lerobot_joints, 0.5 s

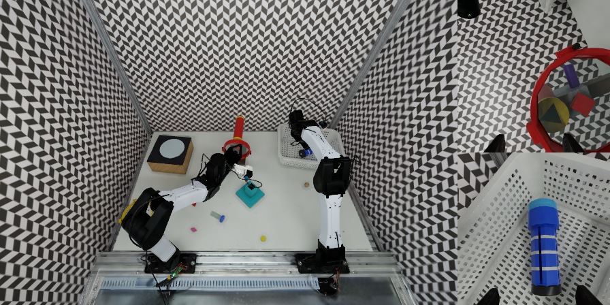R joints 6 133 125 -58 41 69, 543 -352 145, 37 -62 -70, -91 -38 -14, 65. L joints -37 91 50 35 -8 111, 410 32 230, 87 -47 -13, 7 37 -93, 50. Camera -118 68 881, 62 0 -79, 0 -100 0
{"right_j1.pos": 6.3, "right_j2.pos": 133.0, "right_j3.pos": 125.3, "right_j4.pos": -58.4, "right_j5.pos": 40.6, "right_j6.pos": 68.5, "right_grip.pos": 69, "left_j1.pos": -36.8, "left_j2.pos": 91.4, "left_j3.pos": 50.1, "left_j4.pos": 35.0, "left_j5.pos": -8.5, "left_j6.pos": 110.9, "left_grip.pos": 54}

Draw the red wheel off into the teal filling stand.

{"right_j1.pos": 6.3, "right_j2.pos": 133.2, "right_j3.pos": 125.6, "right_j4.pos": -58.5, "right_j5.pos": 40.6, "right_j6.pos": 68.5, "right_grip.pos": 71, "left_j1.pos": -36.2, "left_j2.pos": 99.6, "left_j3.pos": 58.1, "left_j4.pos": 34.9, "left_j5.pos": -7.7, "left_j6.pos": 110.8, "left_grip.pos": 54}
